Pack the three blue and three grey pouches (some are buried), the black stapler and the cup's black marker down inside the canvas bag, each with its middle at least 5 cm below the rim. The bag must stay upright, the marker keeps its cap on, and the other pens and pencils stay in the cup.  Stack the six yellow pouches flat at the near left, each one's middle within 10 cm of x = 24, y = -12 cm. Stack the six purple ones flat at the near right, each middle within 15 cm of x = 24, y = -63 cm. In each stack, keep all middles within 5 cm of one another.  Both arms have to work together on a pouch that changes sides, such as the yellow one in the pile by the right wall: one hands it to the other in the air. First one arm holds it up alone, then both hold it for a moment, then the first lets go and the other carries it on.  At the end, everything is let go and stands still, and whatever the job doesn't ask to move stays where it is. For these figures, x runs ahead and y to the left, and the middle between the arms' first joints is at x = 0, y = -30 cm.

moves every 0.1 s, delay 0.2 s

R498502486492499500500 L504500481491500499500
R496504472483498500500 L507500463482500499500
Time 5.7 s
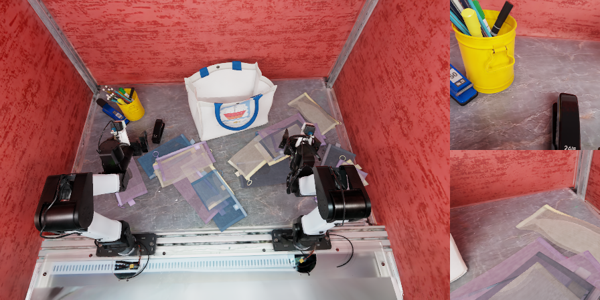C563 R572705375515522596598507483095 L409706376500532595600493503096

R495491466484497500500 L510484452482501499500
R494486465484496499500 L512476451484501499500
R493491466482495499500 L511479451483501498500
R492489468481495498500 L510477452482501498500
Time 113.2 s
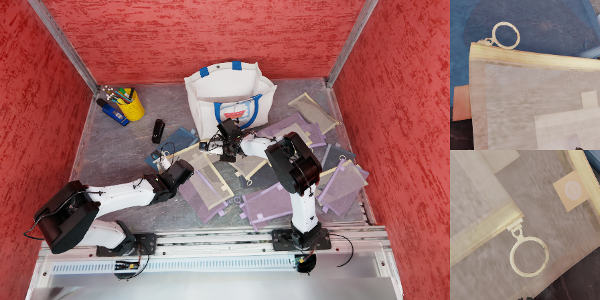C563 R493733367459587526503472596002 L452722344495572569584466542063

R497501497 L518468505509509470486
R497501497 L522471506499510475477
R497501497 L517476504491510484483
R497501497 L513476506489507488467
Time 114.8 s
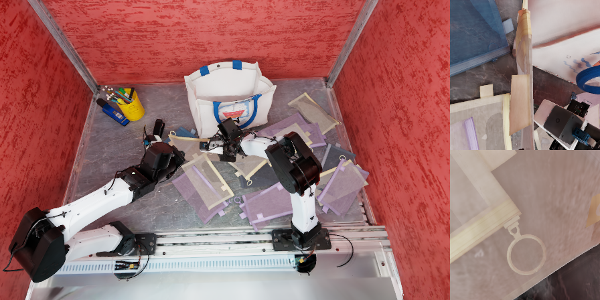C563 R493733367459587527503472596002 L462700350532563571564431533001

R497501497 L497501500
R497501497 L497501500
R497501497 L497501500
R497501497 L497501500
R497501497 L497501500
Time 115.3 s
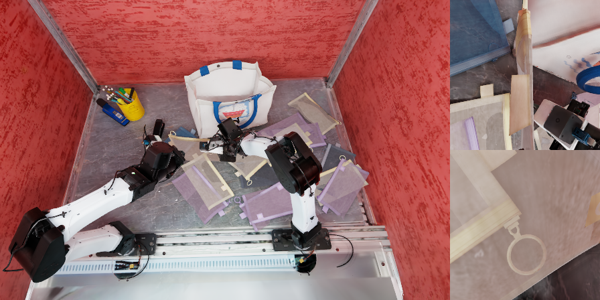C563 R493733367459587527503472596002 L462700350532563570564431533001

R497501497 L497501500
R497501497 L498501499
R497501497 L498501499
R497501497 L498501499
R497501497 L498501500
R497501497
R497501497
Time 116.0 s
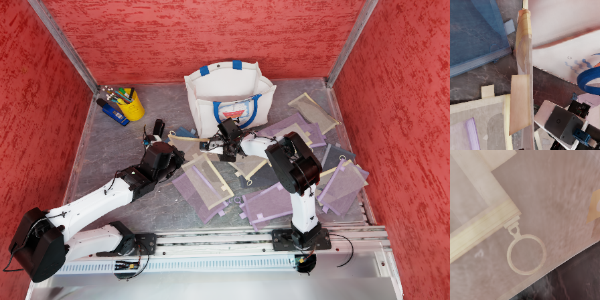C563 R493733367459587527503472596002 L461700350531563571565431533001

R497501497
R504492494498499499500 L496502497
R511483491495498497500 L493504494498501501499
R518461492495498495500 L491500491497500502499
R524440497497498495500 L490496490496500502499
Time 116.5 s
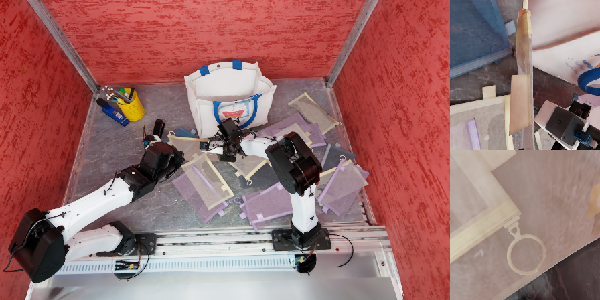C563 R493733367459588525502474596002 L460700349530564571565432534001

R525430482502491489540 L490486485497500502499
R522424468509483485540 L489476480
R516432449508478479540 L494476472498503501499
R510444437506476474540 L500478467499507500499
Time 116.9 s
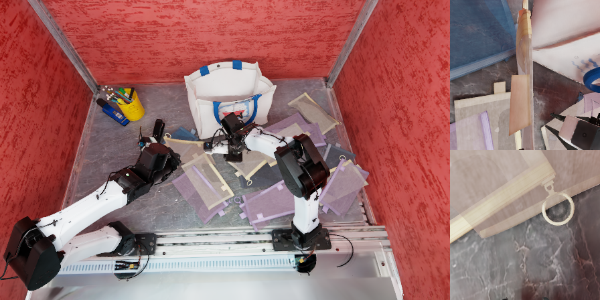C563 R501725359469594514496483599032 L457698346528567569567435536001

R504457436504479469540 L492484464495517501499
R501462439505482467521 L479488464491525504499
R485466445509482469506 L466482466492529502499
R471474450511483470500 L465477464494533500499
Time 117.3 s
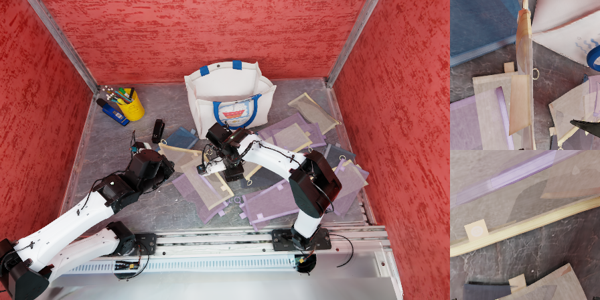C563 R500712336491599508464489593088 L453693335530571564572439534001

R474484473510490482500 L470478466497532496499
R484488495508497494500 L476480470500530494499
R499484513507503502500 L482486477504526490499
R499481519508504505500 L483489484507522487499
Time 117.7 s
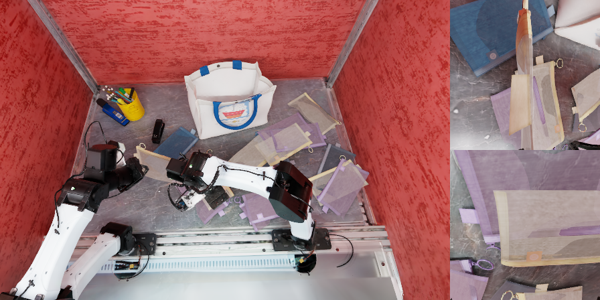C563 R489710316515598512441499581091 L433687328535577554577444530001

R495481515508503505500 L480494491510515483499
R494481513507502506500 L476496498514509481499
R493482512507502506500 L470500499519501479499
R493482512507502506500 L466505499522496479499
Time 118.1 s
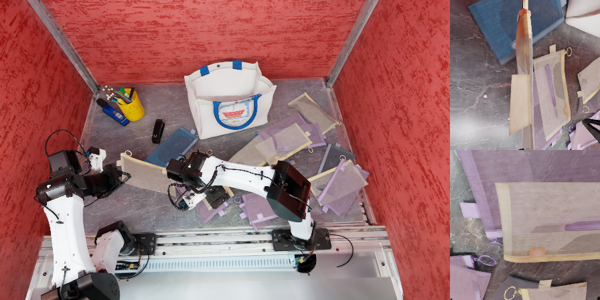C563 R491710317518598512442500582091 L419689323544575550572438530001

R493483511506502506500 L462513494524489480499
R495485508505501505500 L459517490526484483499
R497489506503501504500 L459520484527480488499
R498494503 L460521480526479493499
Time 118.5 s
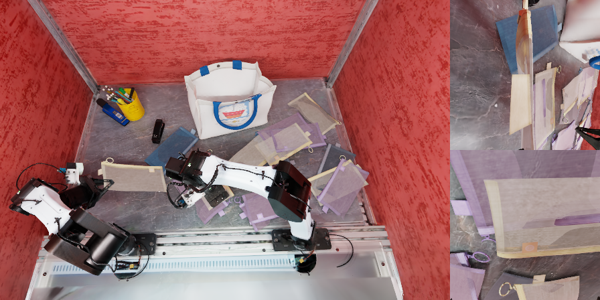C563 R490707319516597516443496582091 L404696319550560563551421534001

R498499501 L466522477524481497499
L471523476521483501499
L478520480516486503499
L484519483512489505499
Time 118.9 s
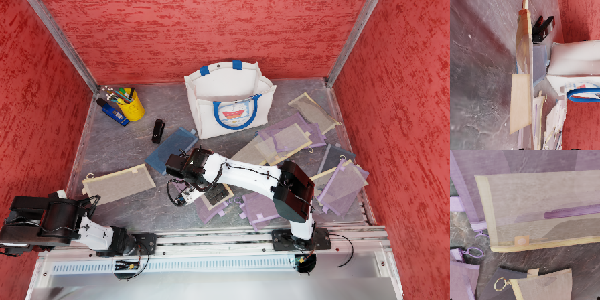C563 R489705320513597518444492582091 L389706309537537585528408528001

L491519492507494505499
L495520499505496503499
L498519503503497502499
L499516504503497500499
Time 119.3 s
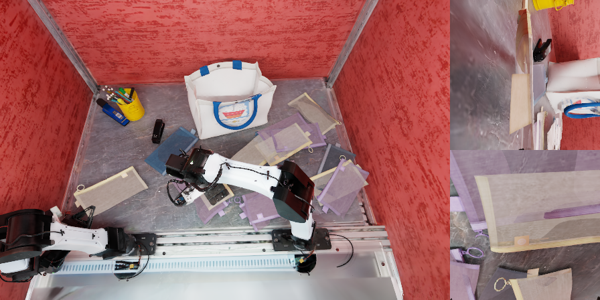C563 R489705320513597518444492582091 L385713304529532590528407524001

L500512504503497499499
L500508504503497498499
L500505504503497498499
L499504503503497499499
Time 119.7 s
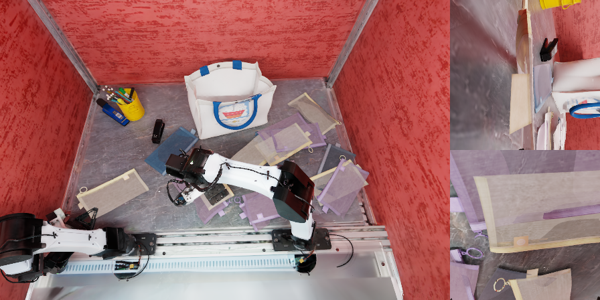C563 R489705320513597518444492582091 L386717304529531591527407523001

L499503502501497501519
L498502502499497504519
L493507498494498509533
L488512495491497514520
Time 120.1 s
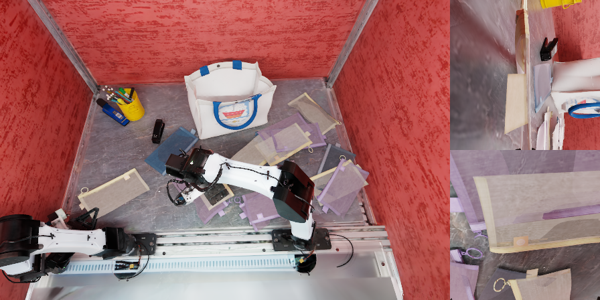C563 R489705320513597518444492582091 L386718304529531590527407523012

L483519491489497516516
L481524490488497517506
L483524490490497514500
L486522491492497512500
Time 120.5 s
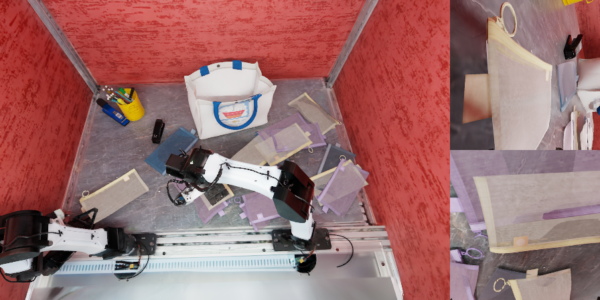C563 R489705320513597518444492582091 L382722301525545586542415532042

L485512490494497508500
L484502489496497506500
L483491489496496506505
L482482490496496507505
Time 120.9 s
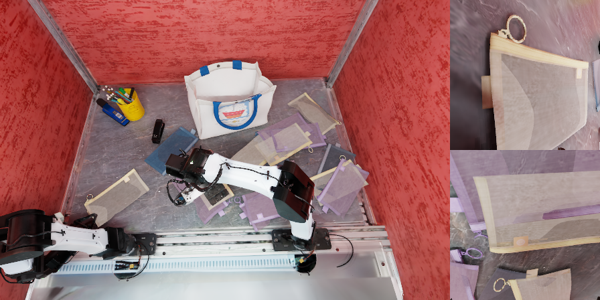C563 R489705320513597518444492582091 L379728298520556580551424541043

L488469495495496508507
L493459499494495508505
L509465521495507509460
L523476541496519509460
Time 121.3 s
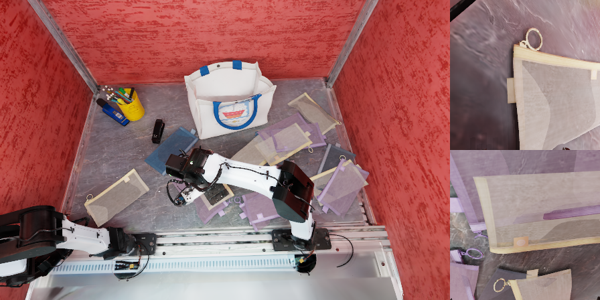C563 R489705320513597518444492582091 L373722293510567574560437549051

L538487554497528506474
L544493554498529505495
L542494548499529506500
L539493546500529508500
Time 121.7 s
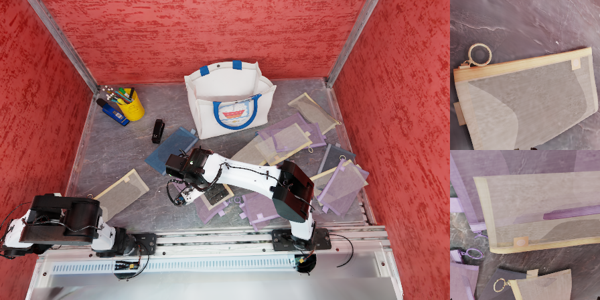C563 R489705320513597518444492582091 L383716307523574563581449530003

L539493544500529508500
L540492543501529508500
L540490543501529509500
L539486545502529510500
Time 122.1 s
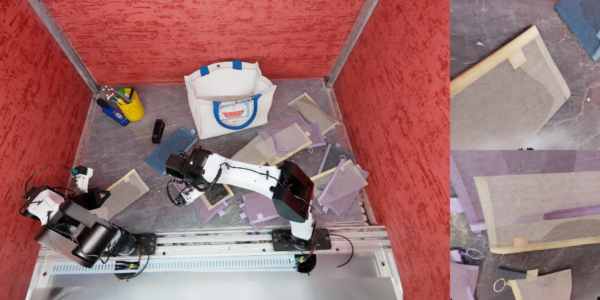C563 R489705320513597518444492582091 L399715320540579546590457496003

L542485547502530512500
L545487547501530512500
L549490546501530514500
L550492545501529515500
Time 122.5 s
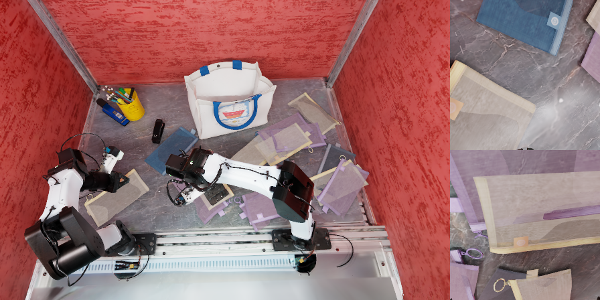C563 R489705320513597518444492582091 L413711330544585529587467464003

L553494545502529517500
L555495545502530518500
L557497541502530519500
L557499537502531520500
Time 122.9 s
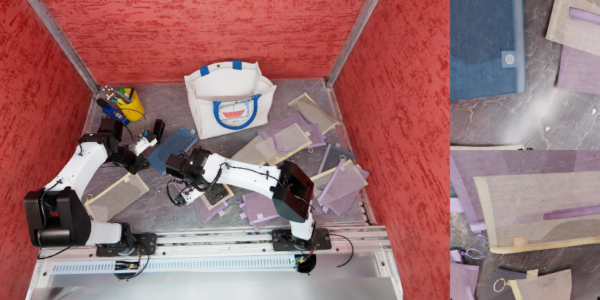C563 R489705320513597518444492582091 L434708345534593510568483429003

L562500535504531517500
L568500535505531513500
L546501523503520507500
L522502511502510503500
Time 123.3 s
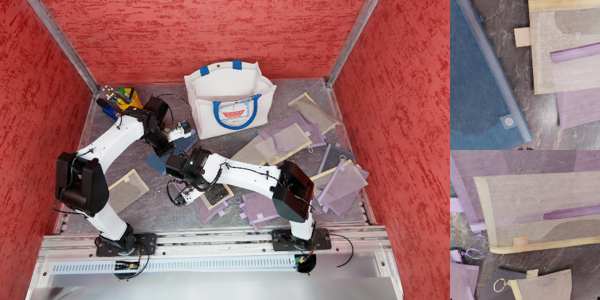C563 R489705320513597518444492582091 L455707357518598505541497409003

L502503501499503501500
L499502502
L503502503
L505501504500501497500
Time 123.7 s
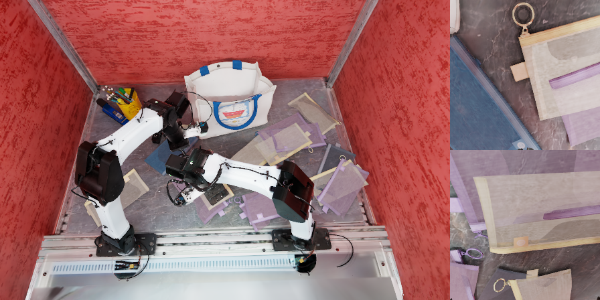C563 R489705320513597518444492582091 L460707359513599505533500406003

L506501504500501497500
L506501504500500497500
L505501503500500497500
L505501502
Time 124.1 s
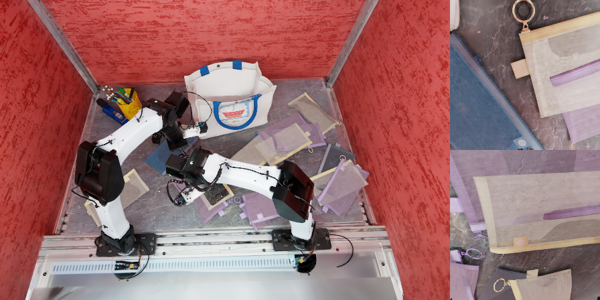C563 R489705320513597518444492582091 L460707360513599504532500405003

L503501501
L502501500
hold
hold
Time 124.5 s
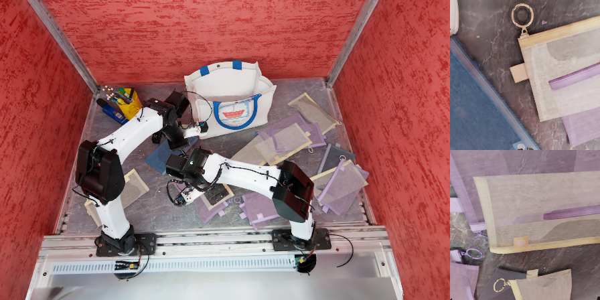C563 R489705320513597518444492582091 L461708360515599504532499405003

hold
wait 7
R493523502502499504500 L501522504503498499500
R486546503503497507500 L503544511507497497500
R491564501502497505500 L500558506505497497500
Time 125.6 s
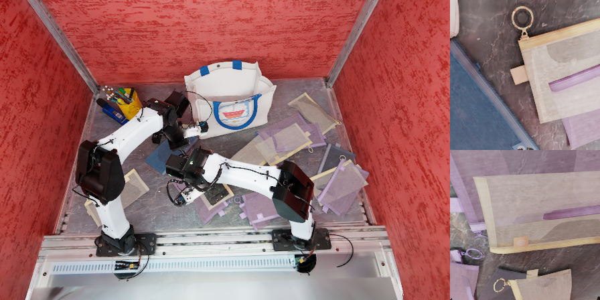C563 R489705321513597518444492582091 L461708360515599504532499405003

R495566500501496503500 L499558506505496498500
R497551499500497501500 L500545506503497499500
R501537498500497500500 L501534504501497500500
R500519499 L502517506
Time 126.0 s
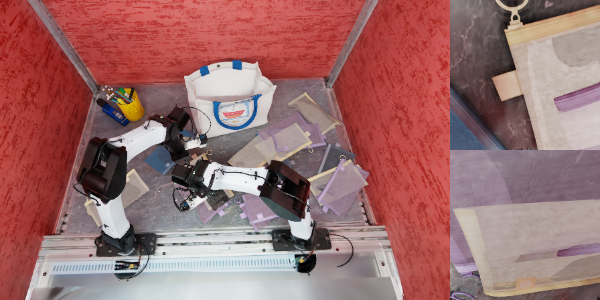C563 R490724320513597518443492582091 L459727357515599503534498406003

R500510498 L502507506
R500505498 L502502504
R502504498 L501502502
R504504497 L500502501
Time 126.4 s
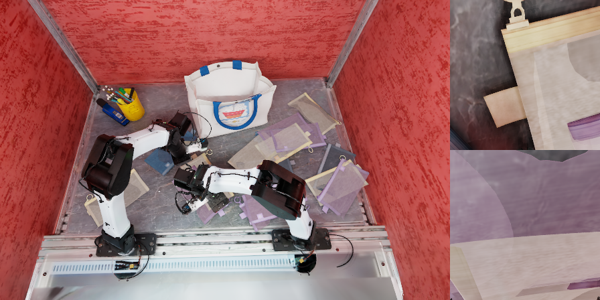C563 R489730321511598519443491582091 L460733358515599504535498406003

R504504497 L499502500
R504503497 L499502500
R502501498 L499502500
hold
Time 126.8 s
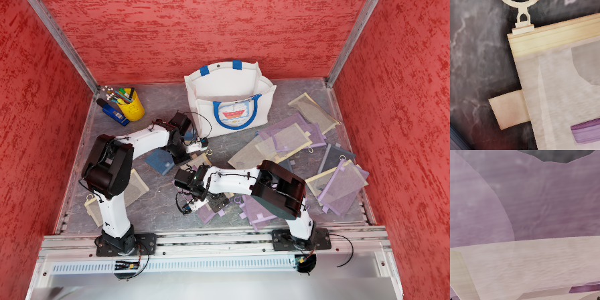C563 R490730320512597519442491581091 L460733358515599504535499406003

hold
hold
hold
R500501500 L499502500
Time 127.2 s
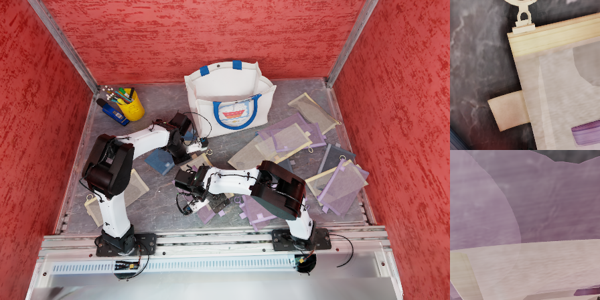C563 R490731320512597519441492581091 L460733358515599504536498407003

R500505500 L500506500
R500507500 L500507500
R499507500 L500507500
R494507505 L499505501
R491508509 L499504501
R490508510 L500502501
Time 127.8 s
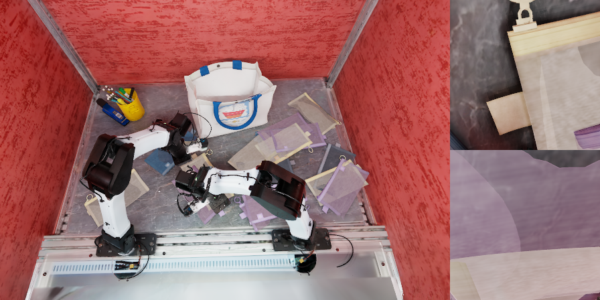C563 R490732320512597519441492581091 L459734358515599504536499407003

R489506512 L500501500
R487505513 L500500500
R485504515502502503500 L500499500
R485504515502502503500 L500498500
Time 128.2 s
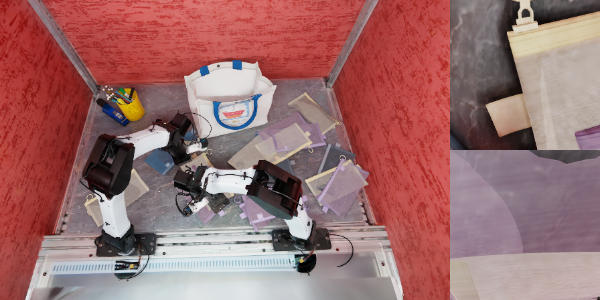C563 R490732320515597517439495579091 L459734358515599504536499407003

R486503516503502504500 L500497501
R486503516503502504500 L499496501
R486503517503502504500 L500495501
R487503516503502504500 L500495502
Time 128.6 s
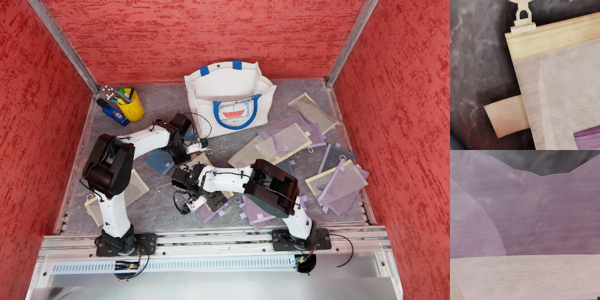C563 R488732322515597517440495579091 L459734358515599504536499407003

R489503514503502504500 L501495502
R489503514504502504500 L501495502
R489503514504502504500 L501495502
R500500500500500500500 L500500500
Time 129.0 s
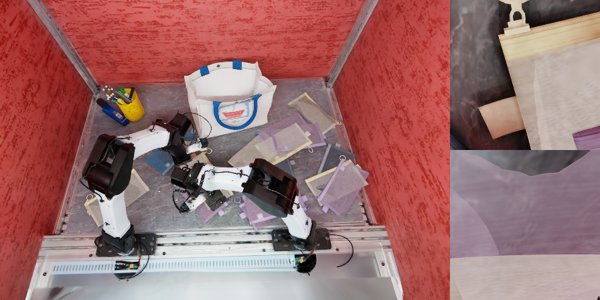C563 R488732322515597517440495580091 L459734358515599504536499407003

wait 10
R501497504502501499500 L499502499
R501494508503502498500 L500503499
R502486511512503496500 L500503499
R501478514521505493500 L499503499
